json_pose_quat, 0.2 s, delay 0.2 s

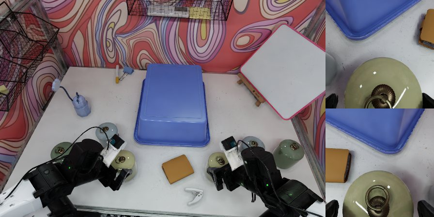R 186 -183 89, 63 38 -68, 53 -85 1, 93. L 174 161 80, 56 -44 -70, -63 -78 -1, 93. Camera -123 -3 736, 64 4 -77, 6 -100 0
{"right": {"position": [0.186, -0.183, 0.089], "rotation": [0.104, -0.881, -0.254, -0.386], "gripper": 0.093}, "left": {"position": [0.174, 0.161, 0.080], "rotation": [0.124, 0.869, -0.309, 0.365], "gripper": 0.093}}

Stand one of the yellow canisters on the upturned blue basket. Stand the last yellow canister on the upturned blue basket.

{"right": {"position": [0.195, -0.179, 0.063], "rotation": [0.114, -0.870, -0.253, -0.407], "gripper": 0.094}, "left": {"position": [0.181, 0.152, 0.062], "rotation": [0.144, 0.854, -0.309, 0.393]}}
